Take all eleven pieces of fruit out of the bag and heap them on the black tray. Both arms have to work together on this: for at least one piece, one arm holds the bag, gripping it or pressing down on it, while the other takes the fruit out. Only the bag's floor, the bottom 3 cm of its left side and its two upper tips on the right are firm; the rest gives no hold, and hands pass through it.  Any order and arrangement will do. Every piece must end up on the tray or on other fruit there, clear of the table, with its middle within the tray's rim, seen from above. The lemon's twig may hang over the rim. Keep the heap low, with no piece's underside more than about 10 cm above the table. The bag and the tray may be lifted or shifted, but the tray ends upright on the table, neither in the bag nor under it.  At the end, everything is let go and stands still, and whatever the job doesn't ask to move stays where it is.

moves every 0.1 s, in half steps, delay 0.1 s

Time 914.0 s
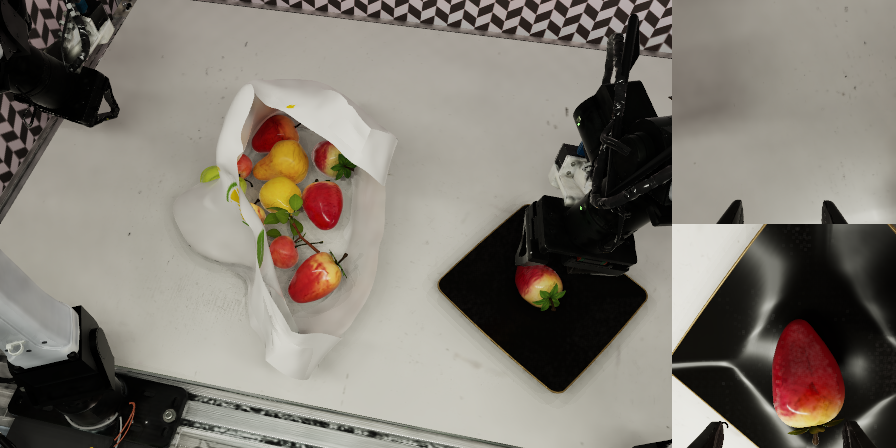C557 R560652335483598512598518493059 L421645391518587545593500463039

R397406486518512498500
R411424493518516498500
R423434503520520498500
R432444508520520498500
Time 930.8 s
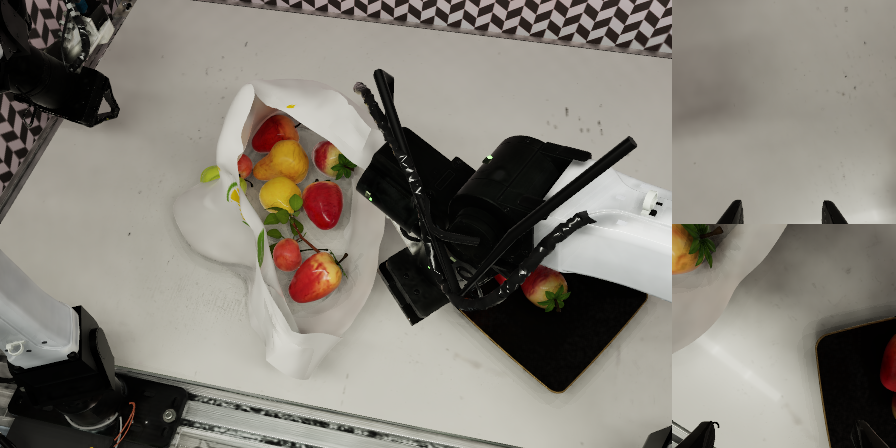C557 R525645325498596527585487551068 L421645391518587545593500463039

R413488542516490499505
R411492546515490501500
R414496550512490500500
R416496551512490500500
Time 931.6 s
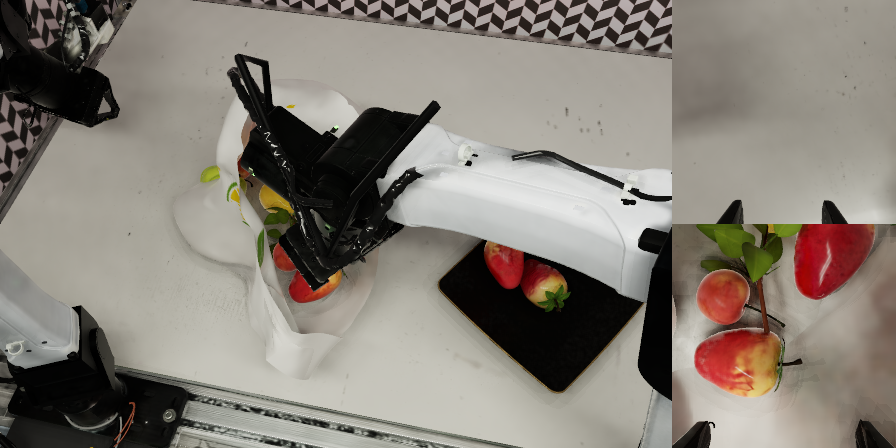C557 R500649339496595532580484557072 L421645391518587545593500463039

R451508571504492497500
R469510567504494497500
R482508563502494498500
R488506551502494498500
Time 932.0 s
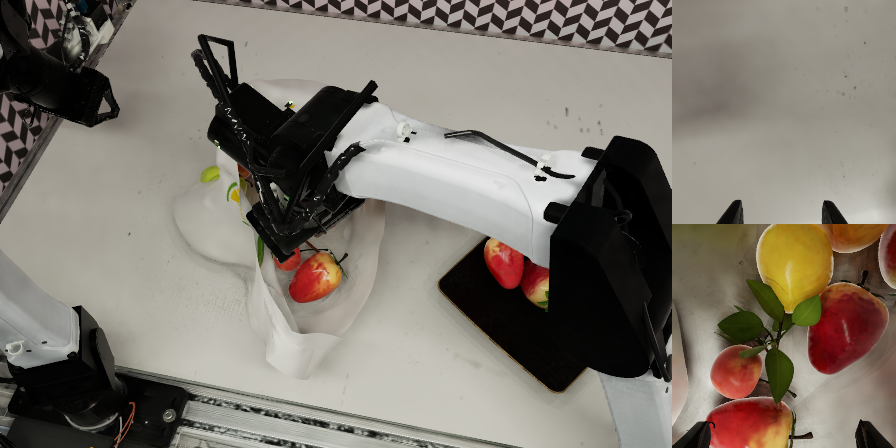C557 R491652349495594533579483559072 L421645391518587545593500463039

R488500531500494498500
R489500525
R490500520
R490500522
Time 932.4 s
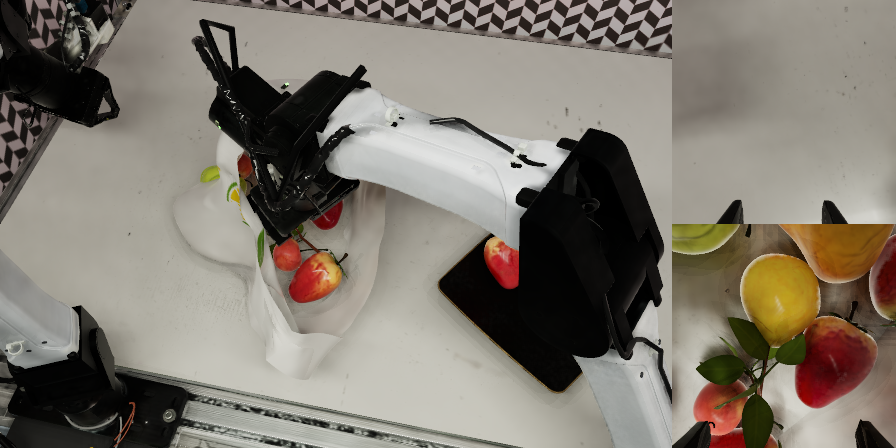C557 R490653355495594532578484560072 L421645391518587545593500463039

R495502524
R494502522
R494502520
R494500520
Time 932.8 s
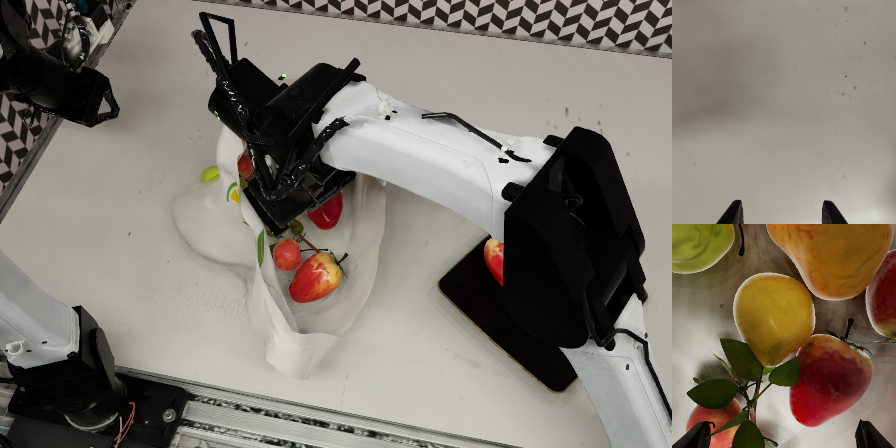C557 R489654358495595532578484560072 L421645391518587545593500463039

R493500518
R496498513
R497498507
R498496502
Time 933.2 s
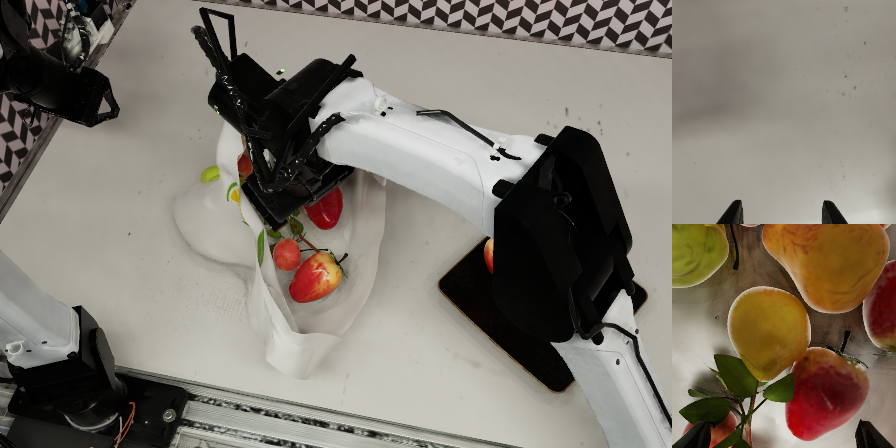C557 R488655360495595532578484560072 L421645391518587545593500463039

R496496503
R496496503
R496496503
R496496503
hold
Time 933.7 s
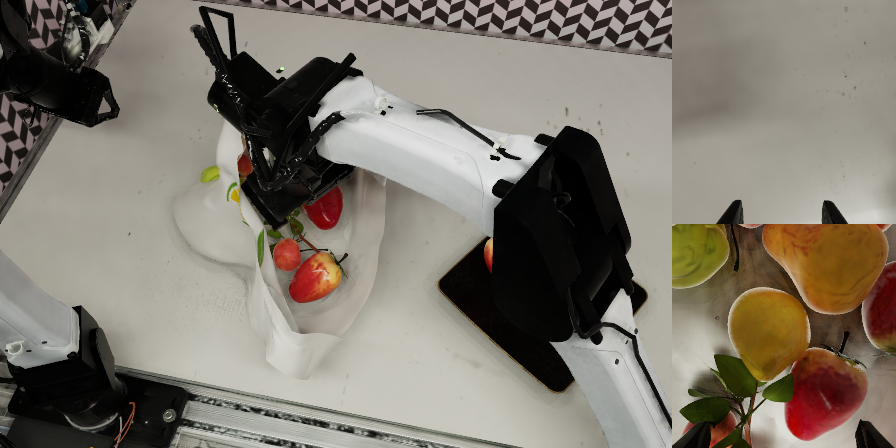C557 R488655360495595532578484561073 L421645391518587545593500463039

hold
hold
hold
hold
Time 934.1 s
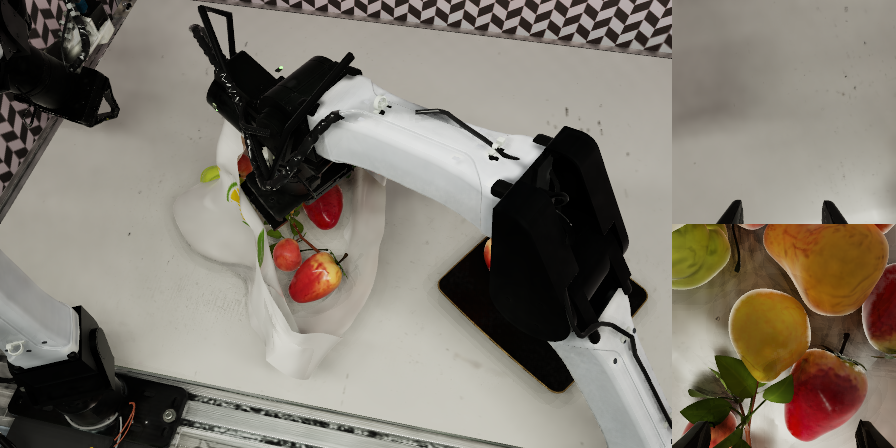C557 R488655361495595532577483561073 L421645391518587545593500463039

hold
R482502514502498498500
R464506526504496497500
R462532536502498498500
R478562535
R496556519497502495500
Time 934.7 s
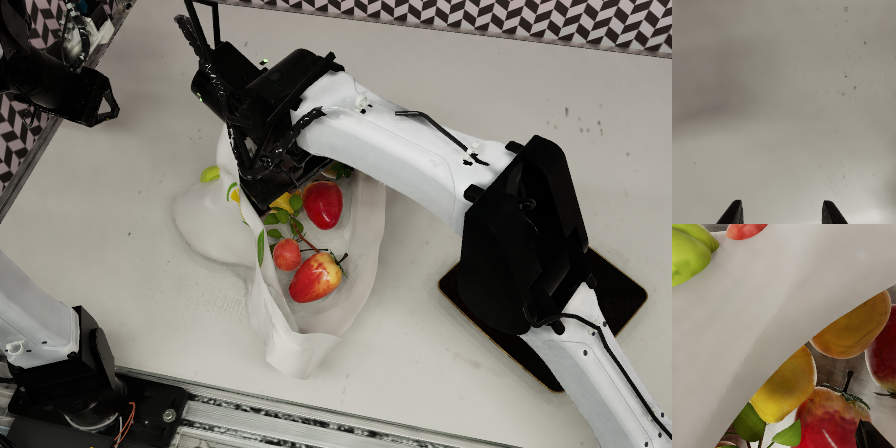C557 R482656366493594534577483562073 L421645391518587545593500463039

R499556516
R498546521
R497538525
R498542523
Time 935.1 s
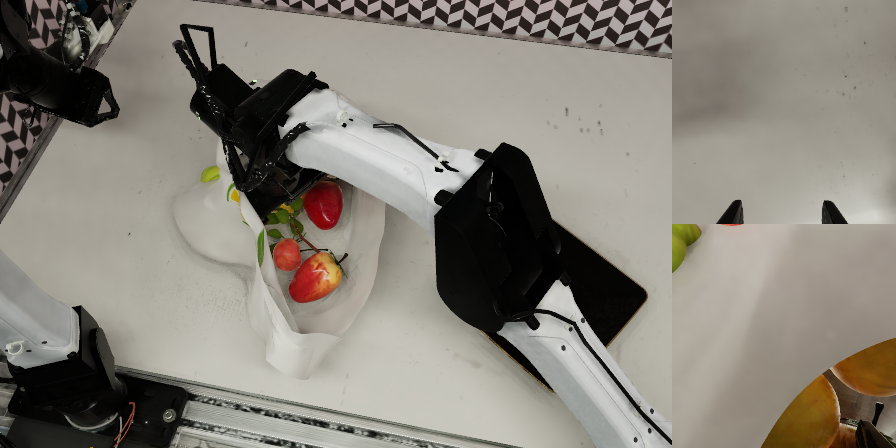C557 R481665368496595532576482562073 L421645391518587545593500463039

R501534514500502500495
R501524506500502500495
R502514502500500500490
R502512502498500500490
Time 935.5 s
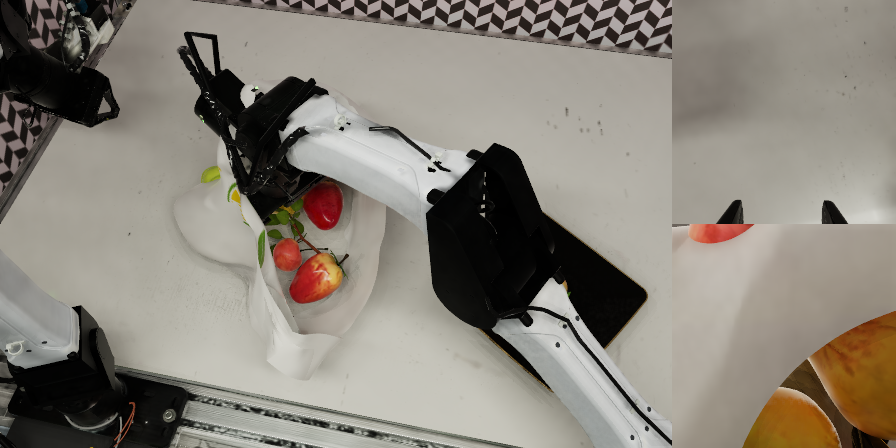C557 R481668370495594533577482562067 L421645391518587545593500463039

R504512499498500500490
R504512499498502500490
R504512499498502498490
R504506499498500498490
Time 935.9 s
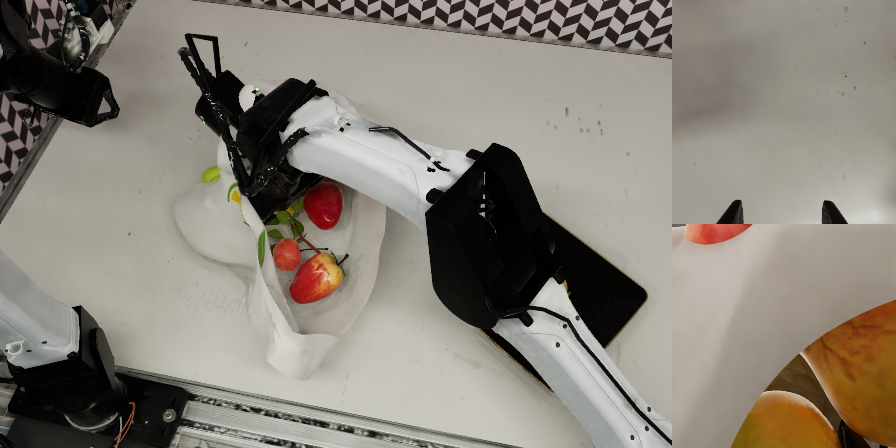C557 R481669370495594533577482562054 L421645391518587545593500463039

R504506499498500500490
R504506497498500500490
R504506497498500500495
R504506499498502498495
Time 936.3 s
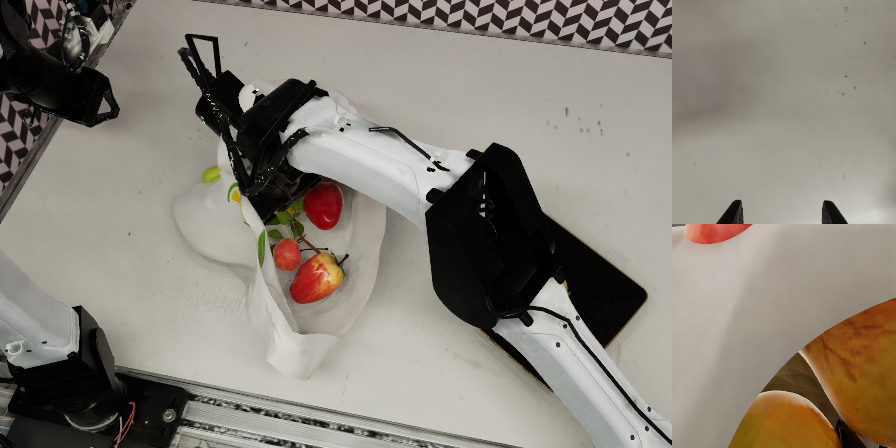C557 R481669370495594533577482562051 L421645391518587545593500463039

R503480495500502498495
R505456493500500498505
R510424478498502498500
R512394467496504501500
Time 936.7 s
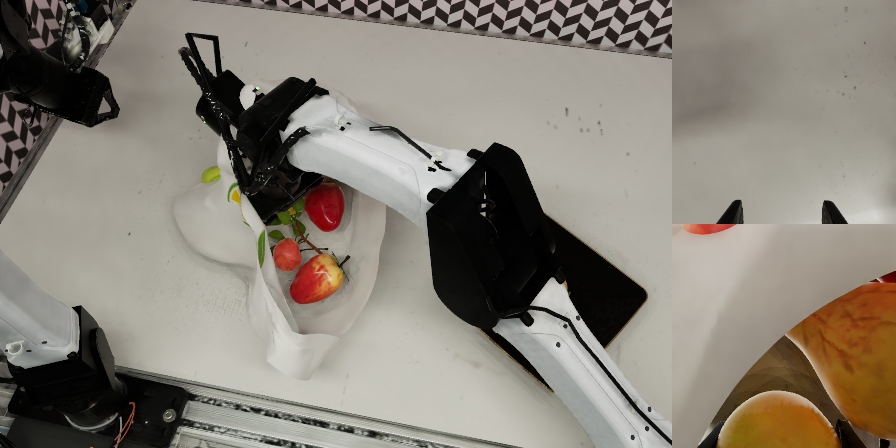C557 R482668369496595532577482562051 L421645391518587545593500463039

R521374441496510503500
R531358420497514505500
R523374434499510506500
R521370420502512508500
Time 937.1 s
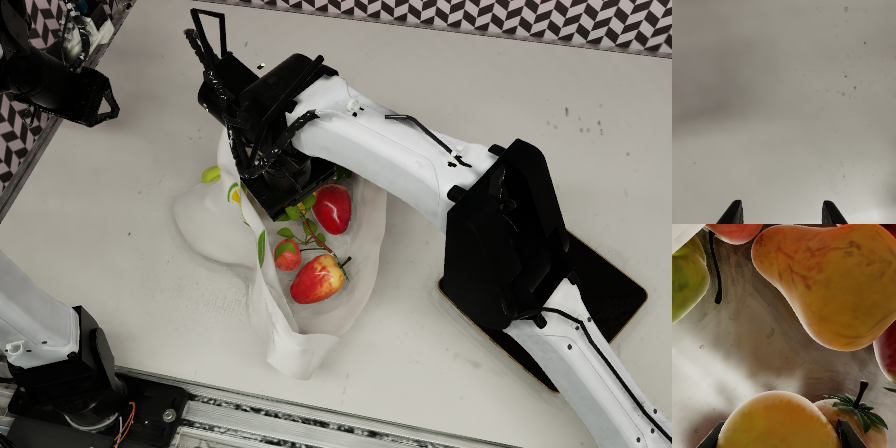C557 R487658363501596528579482559051 L421645391518587545593500463039

R523378410501514506500
R538396403496516503500
R543398408498516502500
R549404419501518504500
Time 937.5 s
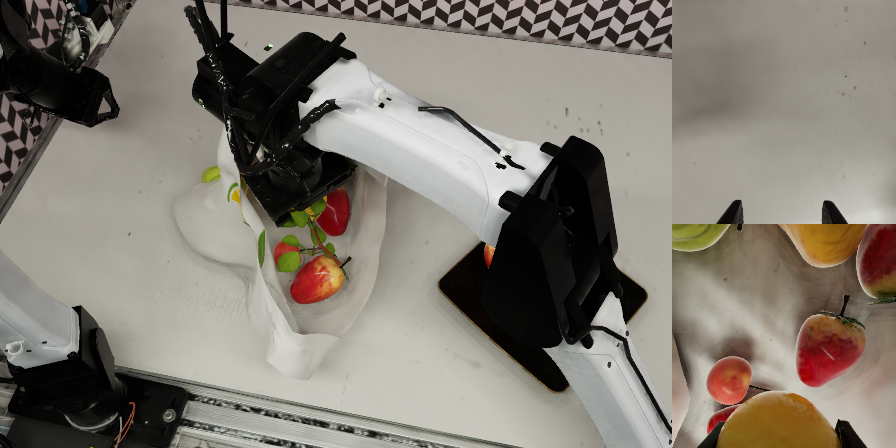C557 R491646352502597525582484554051 L421645391518587545593500463039

R556414425501518504500
R563424428501516504500
R565430430501516504500
R571436435501514504500
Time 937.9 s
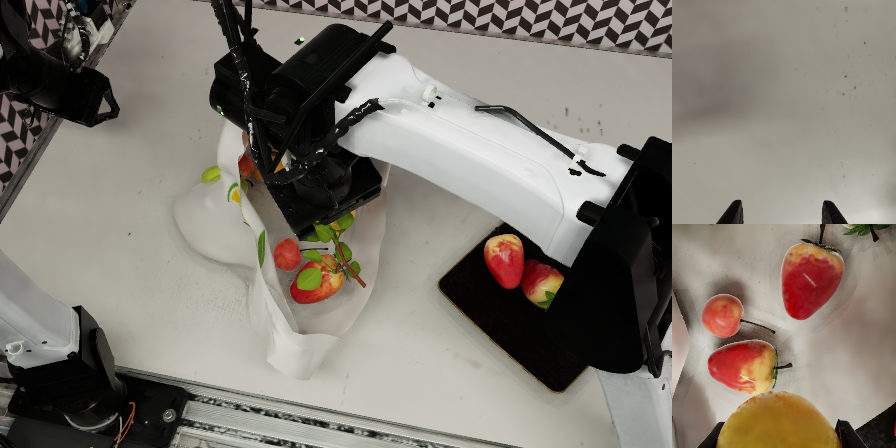C557 R500638342505597522587484547051 L421645391518587545593500463039

R571442439499514506500
R576450440499512506500
R551458457499510506500
R554464465500508508500
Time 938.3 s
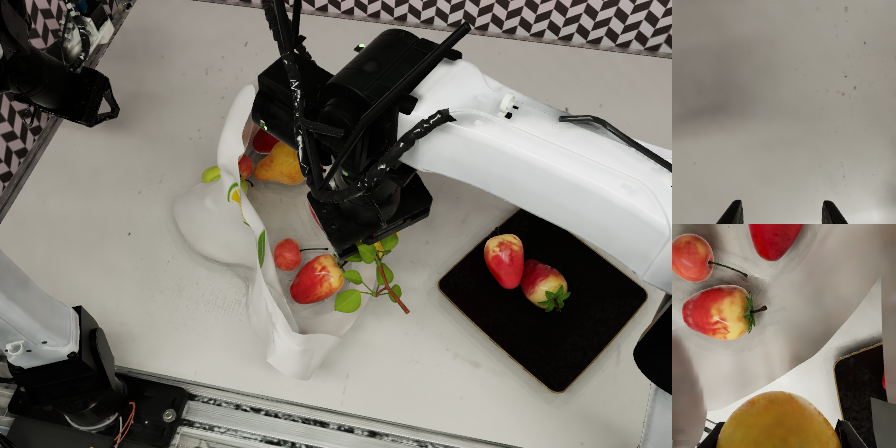C557 R511634333507598519589485543051 L421645391518587545593500463039

R563470469500508508500
R584476463497510507500
R558466474502508508500
R554470483502504510500
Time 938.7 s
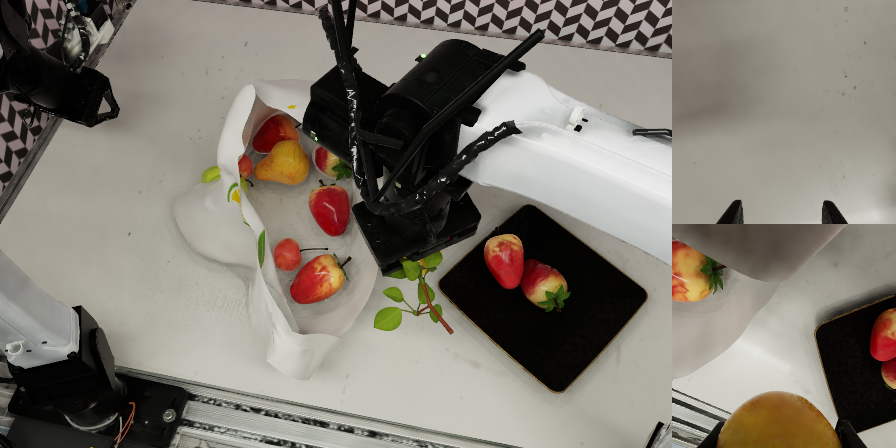C557 R523634328509598515591486538051 L421645391518587545593500463039

R561482488500502508500
R581494486495502507500
R557484491500500508500
R549484502502498510500
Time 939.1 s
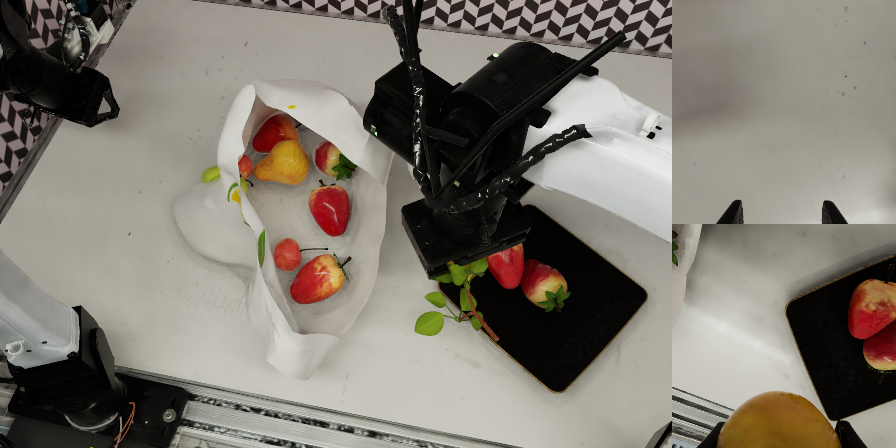C557 R534635326508599511594488533051 L421645391518587545593500463039

R552492516500496510500
R567504521496496509500
R570508535498496509500
R557510542498492509500
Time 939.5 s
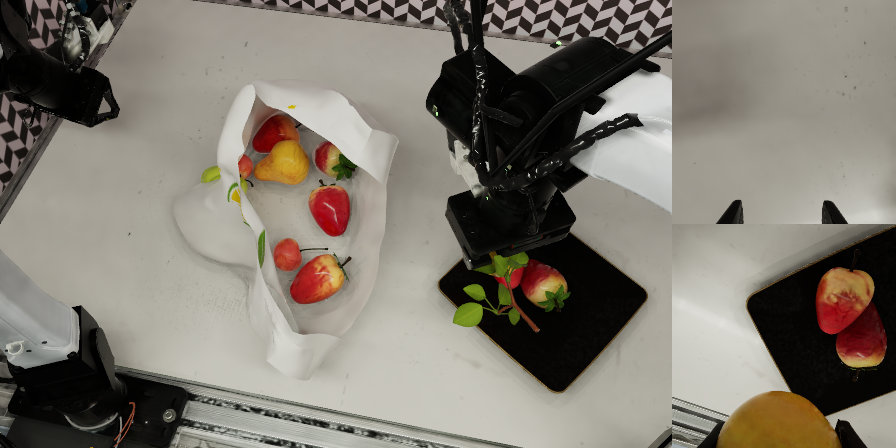C557 R545637329507600507595491530051 L421645391518587545593500463039

R548510547500488510500
R527504533502488508500
R524512538499488506500
R527518544497490505500
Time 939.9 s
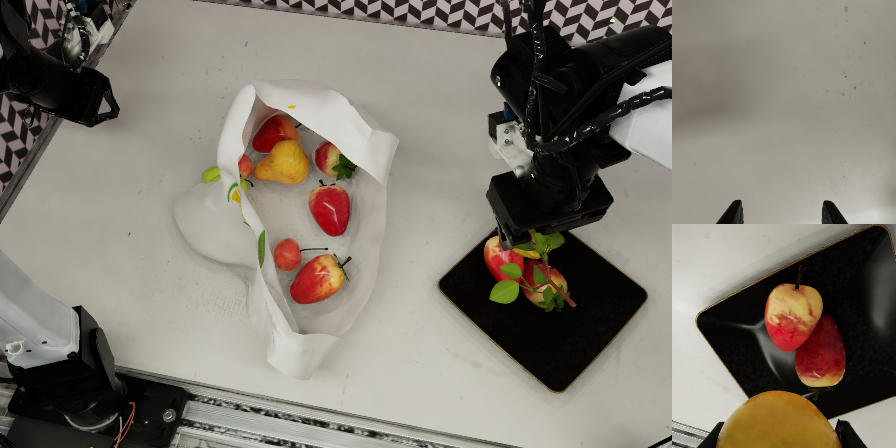C557 R555641336504600505596494529051 L421645391518587545593500463039

R536522556495490507500
R527510545499494504500
R520500551503492505500
R517494554507490507500
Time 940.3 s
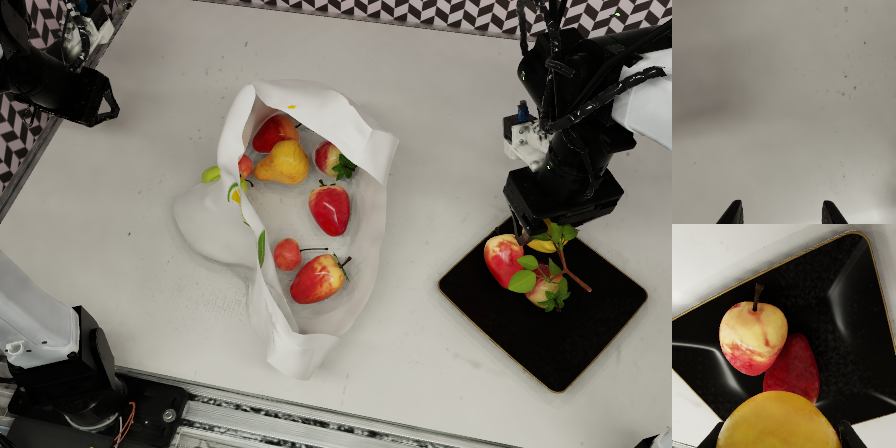C557 R562648342504600498596497529051 L421645391518587545593500463039

R520498559505492507500
R523502553505494505500
R510494539505494505500
R502488532507492505500
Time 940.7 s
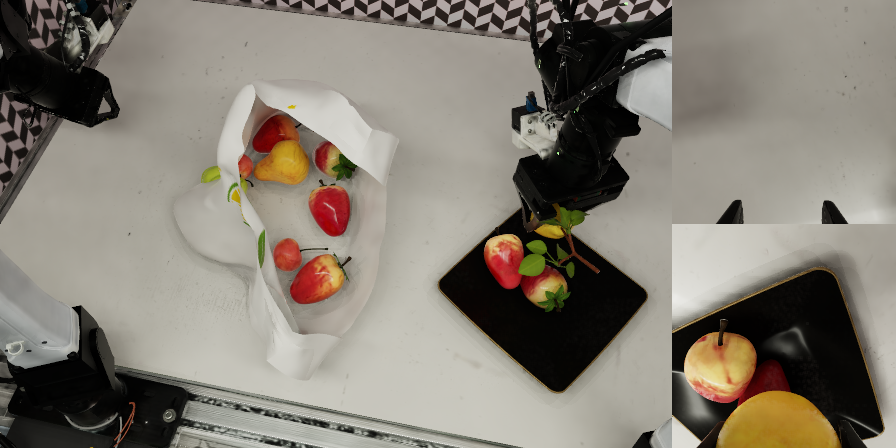C557 R566651349503600497595498530051 L421645391518587545593500463039

R502484530507494505500
R504484530507496503500
R504486528505496503500
R503486526505496503500
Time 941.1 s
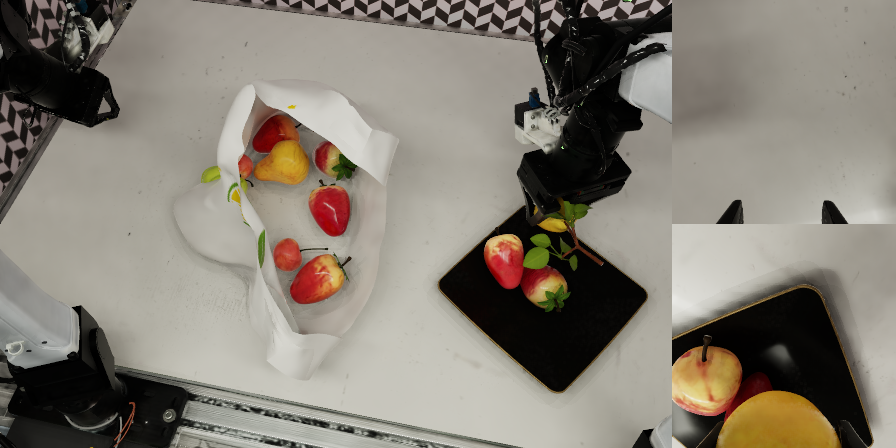C557 R568652352502600497595499531051 L421645391518587545593500463039

R503486526505496503500
R503486524505498503500
R500486522507496503500
R496482519507496503500
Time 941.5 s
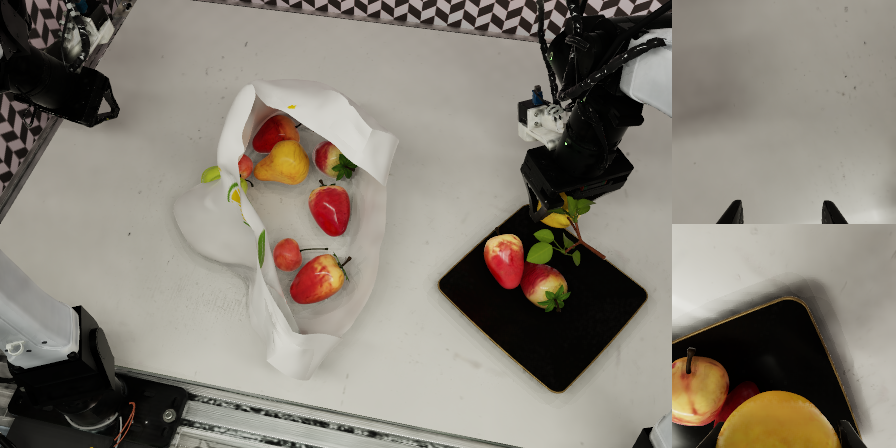C557 R570654354502600496595499531051 L421645391518587545593500463039

R493480516507496503500
R493480514505498503500
R492480512505498503500
R492480512505498503500
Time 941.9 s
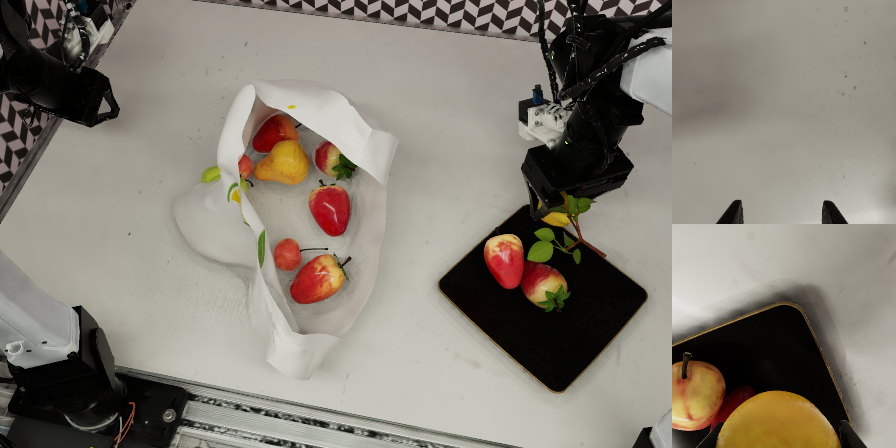C557 R570654355502600497595499531051 L421645391518587545593500463039

R492478510505498503500
R493482507
R496488501
R497494495
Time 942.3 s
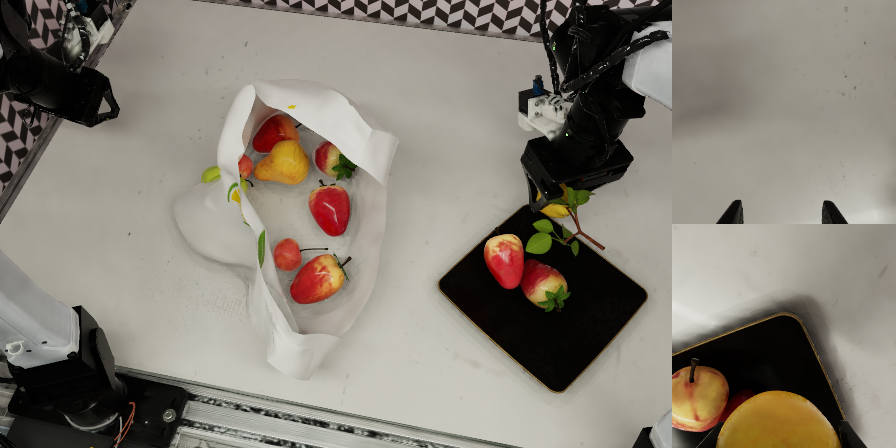C557 R570652357501600499595499532051 L421645391518587545593500463039

R499496494
R500496498
hold
hold
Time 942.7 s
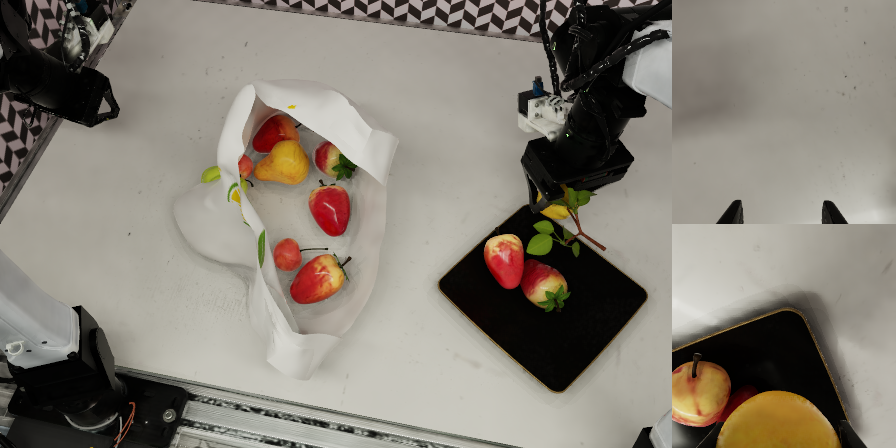C557 R570652356501600498595500532051 L421645391518587545593500463039

R498496502
hold
R501520504
R503542504
R503564504
R502578500
R500576502
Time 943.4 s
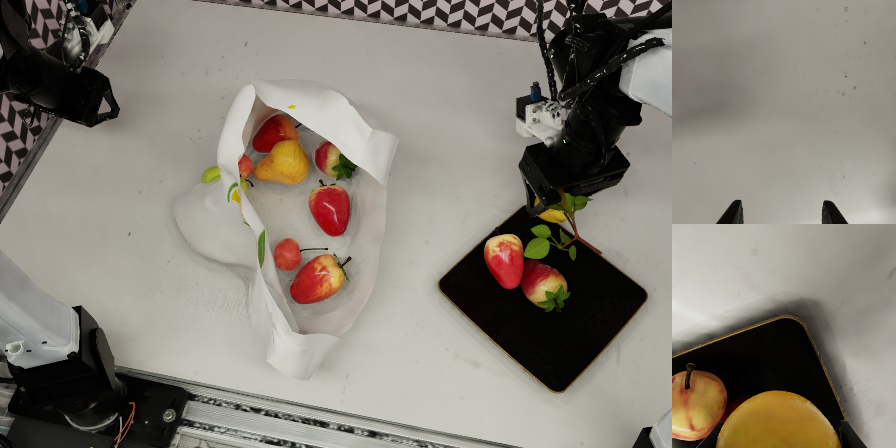C557 R570656356500600499595500532051 L421645391518587545593500463039

R501570506
R499556506
R501544504
R500534500500500500514
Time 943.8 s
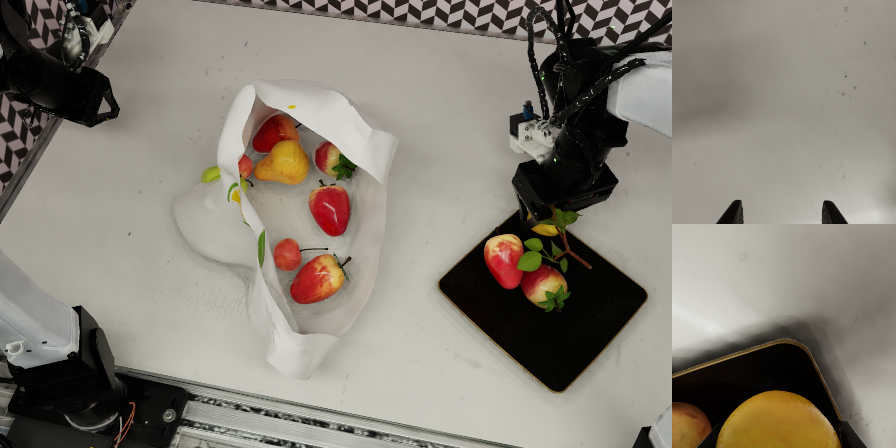C557 R570663357500600499595500532051 L421645391518587545593500463039

R501528496498500500512
R501524494498500498507
R500524492
R502524491
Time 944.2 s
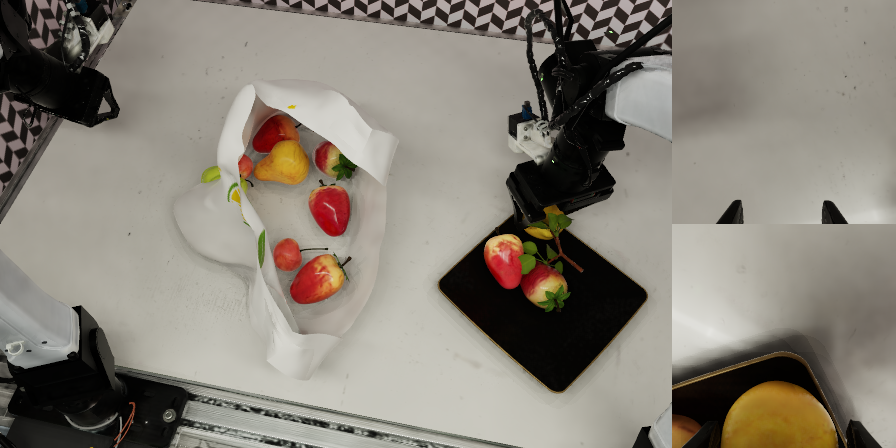C557 R569664358500600501595499532063 L421645391518587545593500463039

R504522489
R502498491
R501472496
R493434493504502501500
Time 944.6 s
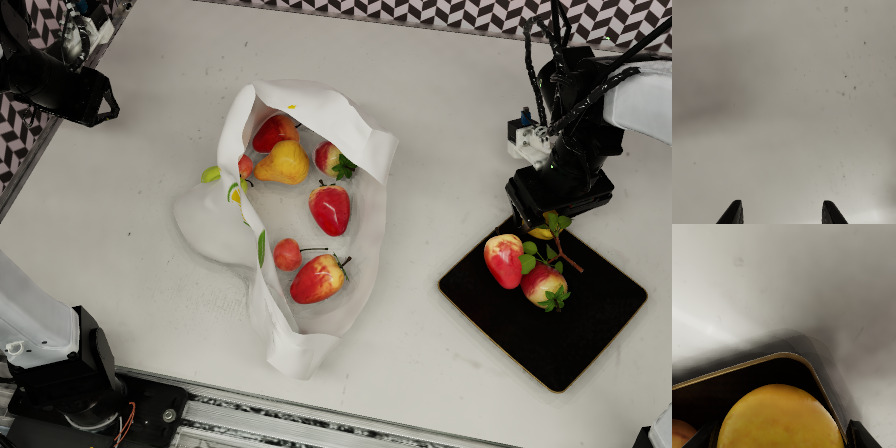C557 R570666357500600500595500532063 L421645391518587545593500463039

R482400491513502504500
R453380479528504507500
R424370466538506509500
R410388459541506510500
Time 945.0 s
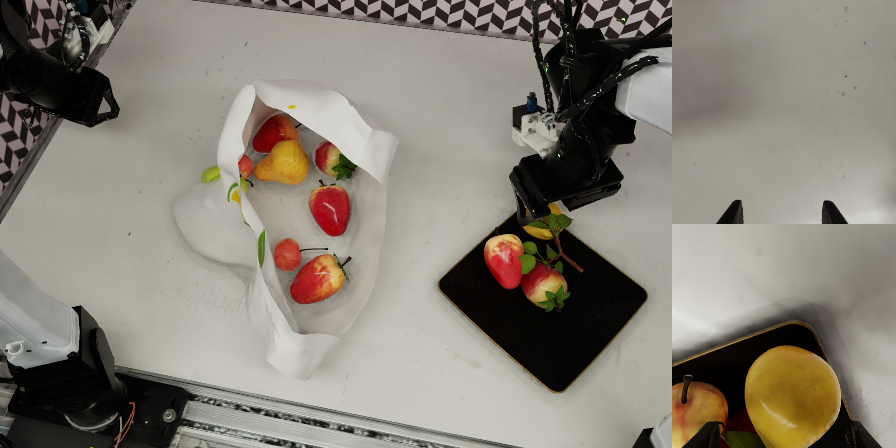C557 R567655355499600506595499532063 L421645391518587545593500463039

R418420455535510509500
R434444464530514508500
R460466484522514506500
R457464488525514505505
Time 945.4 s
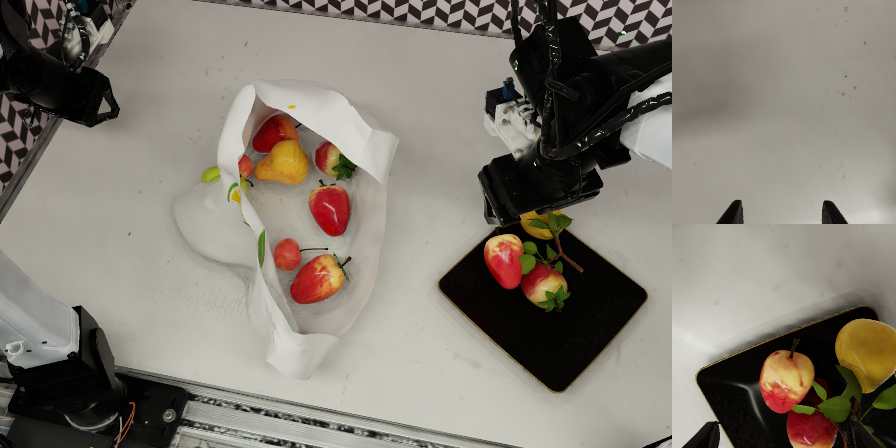C557 R552643347494598521594499533063 L421645391518587545593500463039

R449458488530514506505
R430452477536512507500
R449454488530512508500
R452460495530516508505
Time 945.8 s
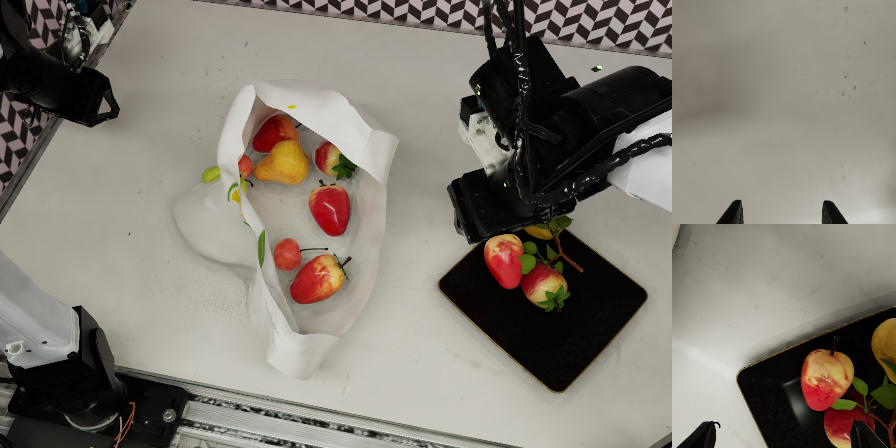C557 R542640342492595530595498533067 L421645391518587545593500463039

R446466497530516508505
R432470487532516508500
R447468492528512509500
R449472500529516511505
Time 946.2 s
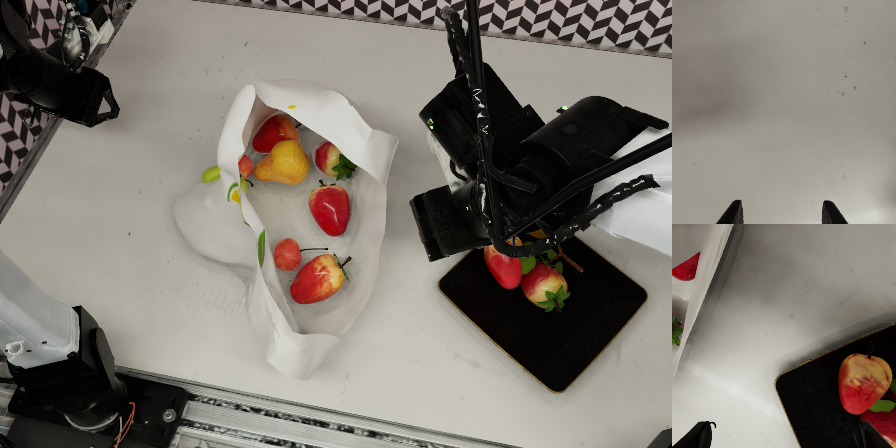C557 R532638337491592539595496531071 L421645391518587545593500463039

R443478501531518510505
R427484494531518510500
R443486499524514509500
R446500515522518510500
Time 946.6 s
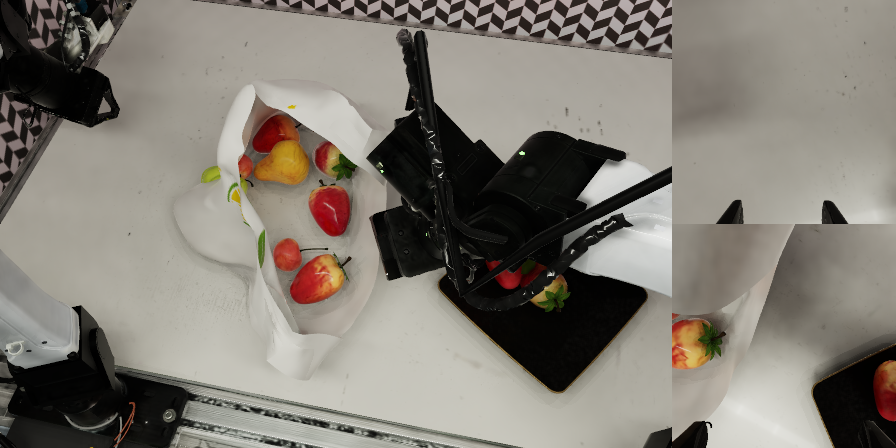C557 R522637334489587548595496530076 L421645391518587545593500463039

R442506524522520510500
R425514525524518509500
R424520538522514510500
R431516561523516514500
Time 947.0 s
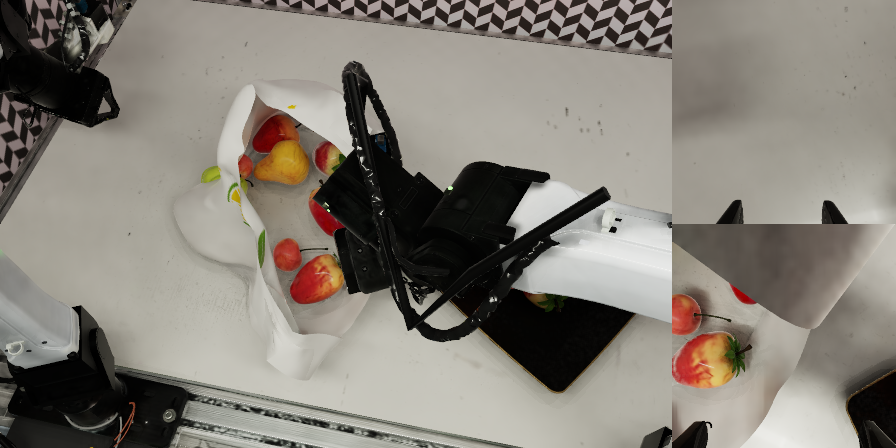C557 R514643334492585552597494525076 L421645391518587545593500463039

R438508578524516516500
R444504589524514518500
R455500589522512516500
R466496586519510514500
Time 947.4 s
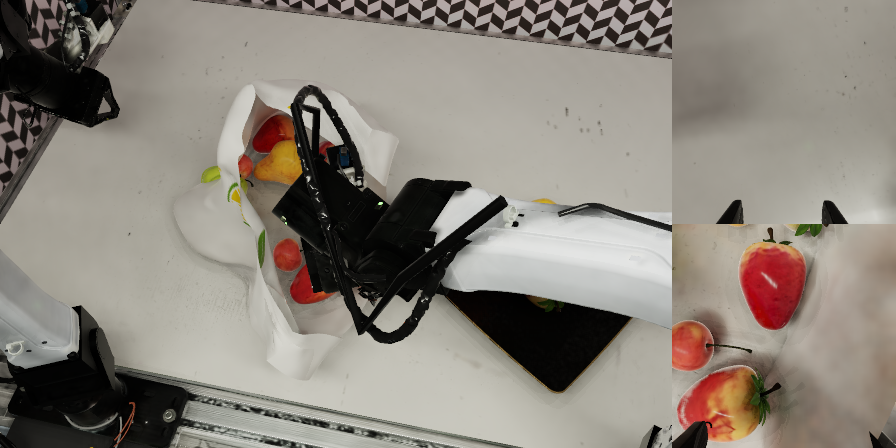C557 R506652340492583555597494522076 L421645391518587545593500463039

R471490577519508513500
R475482558516504511500
R475480550516504509500
R478480545514504509500
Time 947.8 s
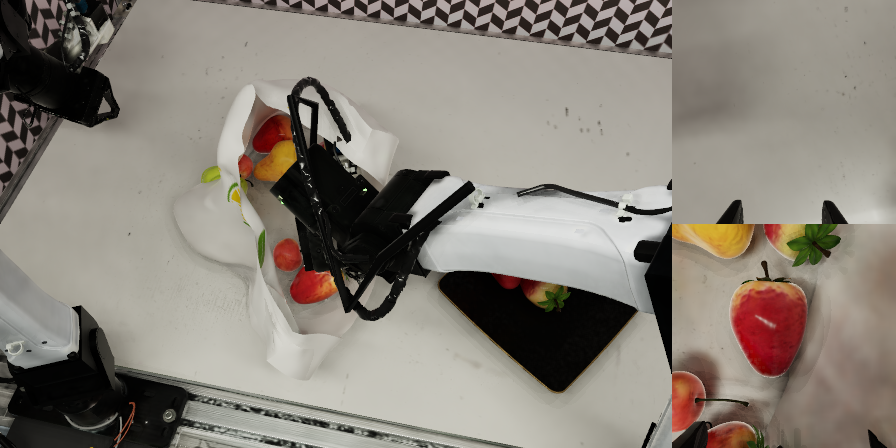C557 R504656348492581557598496519076 L421645391518587545593500463039

R478482545514504507500
R484484542512504508500
R484484540511502506500
R483482538512502508500
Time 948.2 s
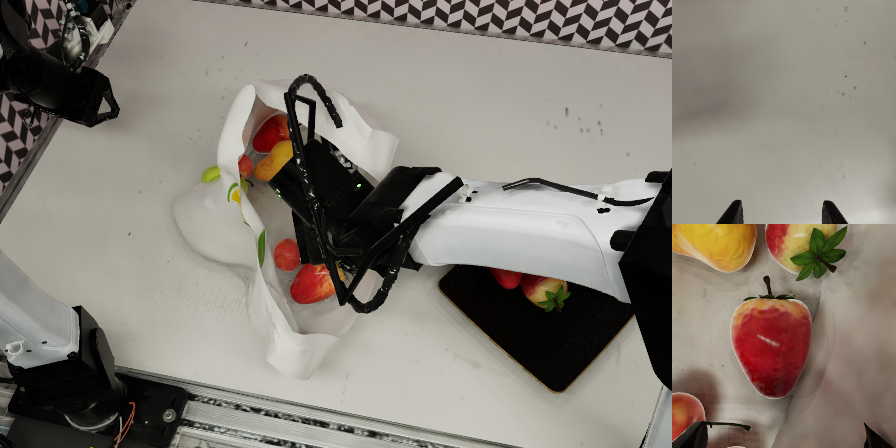C557 R502657352492581559598496518076 L421645391518587545593500463039

R481482538512502508500
R483482536510502508500
R482480532510502508500
R485478526510502508500
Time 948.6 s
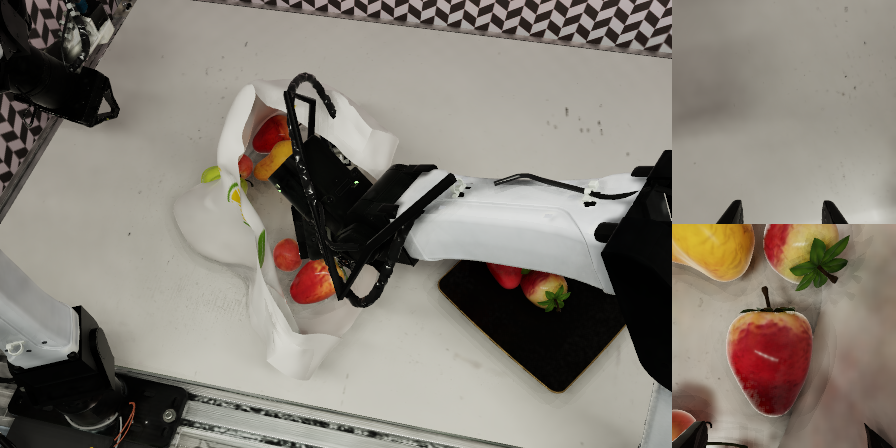C557 R502659354492580559598496518076 L421645391518587545593500463039

R484476524509502506500
R486476521509502506500
R486476521507502507500
R487476519507502507500
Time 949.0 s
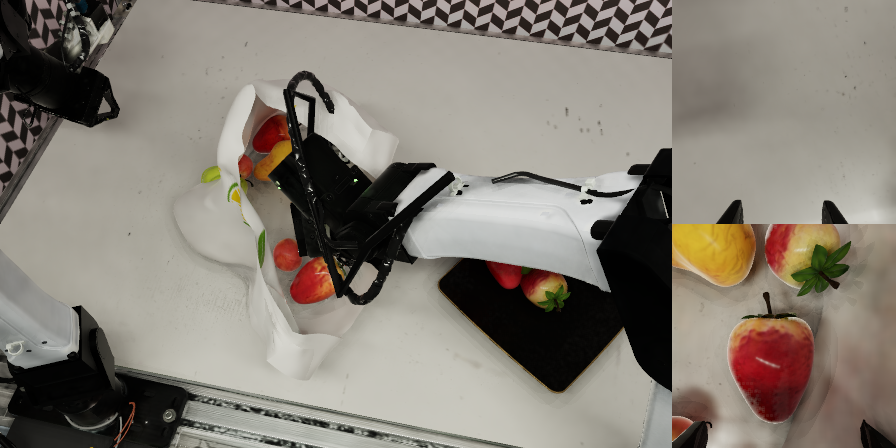C557 R502659355492580560598497518076 L421645391518587545593500463039

R489480516507502507500
R494488511505502503500
R499494506
R501496506
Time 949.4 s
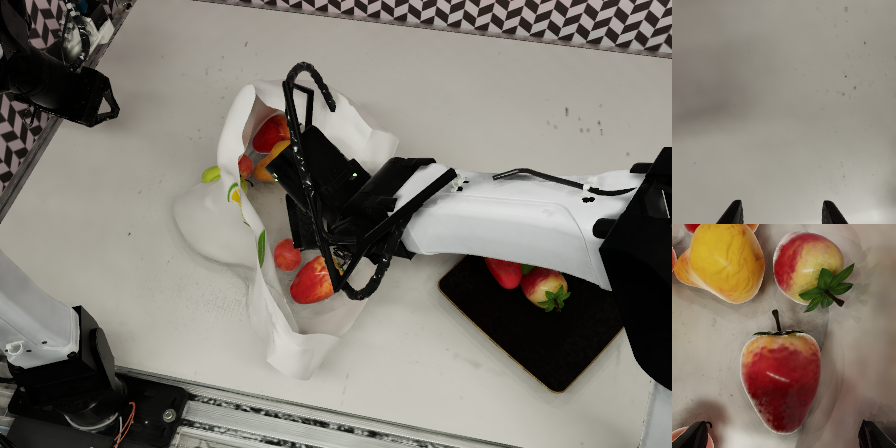C557 R500656357490578562598499518076 L421645391518587545593500463039

R503498504
hold
hold
hold
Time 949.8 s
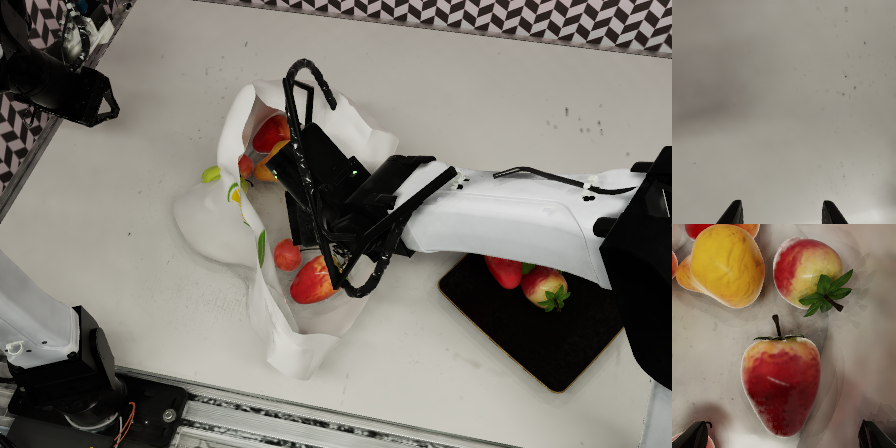C557 R500656357490578562598499517076 L421645391518587545593500463039

R497524515
R492548530
R491566545
R489568549
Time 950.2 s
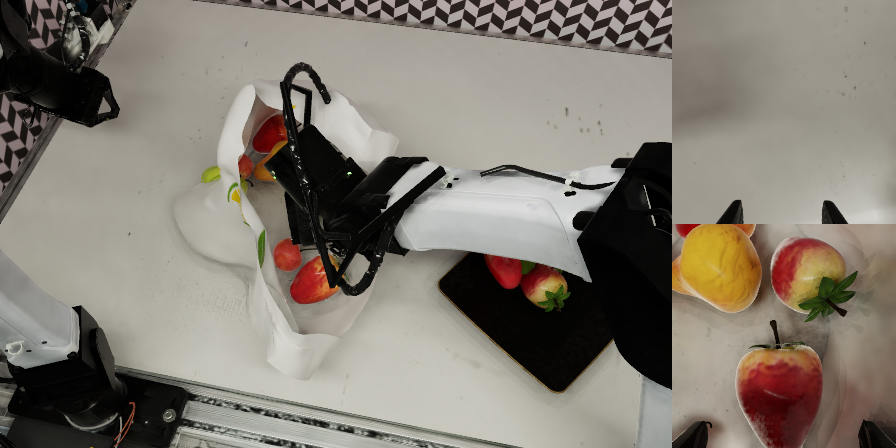C557 R500660360491578562599498516076 L421645391518587545593500463039

R484546544
R479526537504496507500
R478510523504494507500
R480508514502494508500
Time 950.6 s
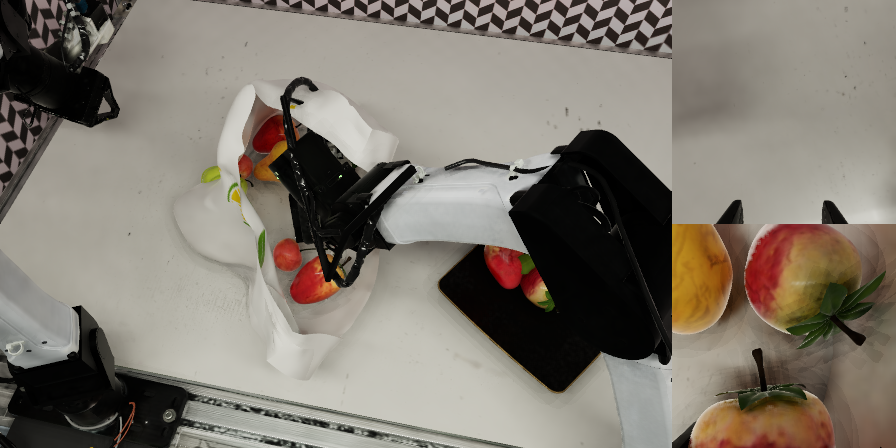C557 R500670367494578562599496515076 L421645391518587545593500463039

R485506505499496506495
R488504502499496506495
R489502498499496504490
R489502498499496504490
